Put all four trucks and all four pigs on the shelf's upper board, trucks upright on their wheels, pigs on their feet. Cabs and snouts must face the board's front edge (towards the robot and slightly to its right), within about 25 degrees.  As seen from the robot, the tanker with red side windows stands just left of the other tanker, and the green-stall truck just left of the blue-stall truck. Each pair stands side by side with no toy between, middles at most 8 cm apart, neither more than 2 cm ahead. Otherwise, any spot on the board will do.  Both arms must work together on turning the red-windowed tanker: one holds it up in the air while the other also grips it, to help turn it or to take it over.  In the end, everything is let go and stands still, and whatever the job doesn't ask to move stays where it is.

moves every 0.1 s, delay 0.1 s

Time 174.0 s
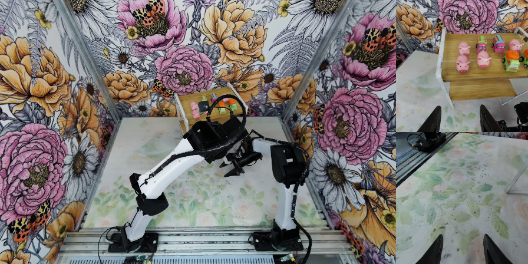C550 R535705357417548472468500595052 L505624363478546586596497526043

L501503501502498504500
L502503501502498504500
L502504500501499504500
L502504501
L501502500
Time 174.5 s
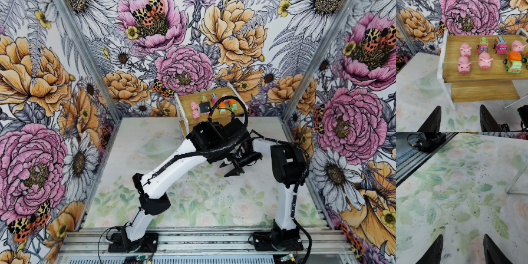C550 R535705357417548472468500595052 L505625363475543587596500528043

hold
hold
hold
hold
hold
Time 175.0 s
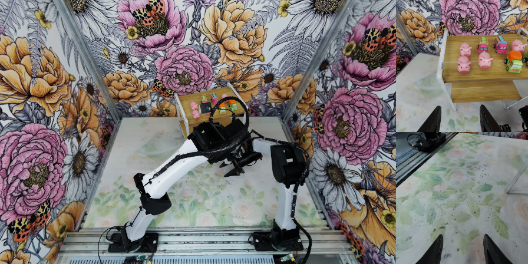C550 R535705357417548472468500595052 L505625363474542587596500528043

hold
hold
hold
hold
hold
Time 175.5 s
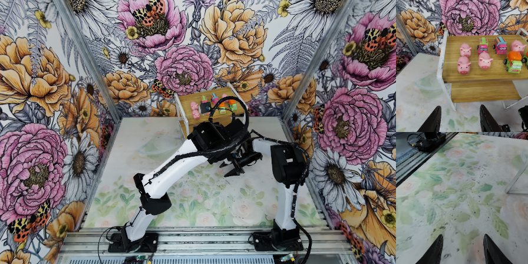C550 R535705357417548472468500595052 L505624363474542587596500528043

hold
hold
hold
hold
hold
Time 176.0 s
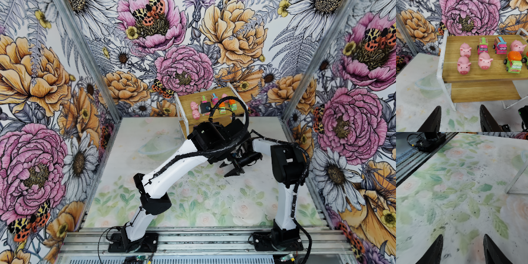C550 R535705357417548472468500595052 L505625363474542587596500528043

hold
hold
hold
hold
hold
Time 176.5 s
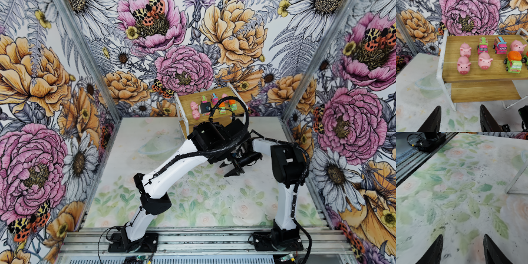C550 R535705357417548472468500595052 L505625363474542587596500528043

done
